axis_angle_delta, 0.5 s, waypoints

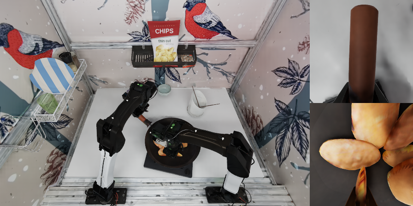R 190 -41 102, 5 -8 -100, 85 -52 8, 9. L 391 162 182, 20 29 -94, 80 -60 -2, 31. Camera -119 51 884, 64 0 -77, -1 -100 -1

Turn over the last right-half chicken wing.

right position: 0.2 0.2 0.6; rotation: 0.86 0.47 -0.18 4.4; gripper: 0.2
left position: 0.0 0.0 0.0; rotation: 0.87 0.15 0.48 0.4; gripper: 2.5
